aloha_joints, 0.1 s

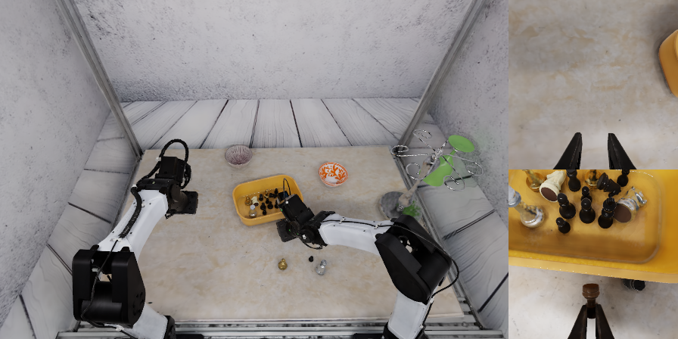R joints 40 106 61 -13 9 17, 352 -44 45, 51 21 -83, 37 -93 -1, 10. L joints -5 89 70 -46 0 0, 370 278 144, 42 -3 -91, -7 -100 0, 23. Camera -122 55 887, 66 1 -76, 0 -100 -1
[-0.081, 1.557, 1.224, -0.803, 0.001, 0.003, 0.24, 0.705, 1.848, 1.056, -0.230, 0.163, 0.289, 0.11]

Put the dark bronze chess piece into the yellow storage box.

[-0.081, 1.557, 1.224, -0.803, 0.001, 0.003, 0.25, 0.706, 1.774, 1.247, -0.489, 0.186, 0.293, 0.08]
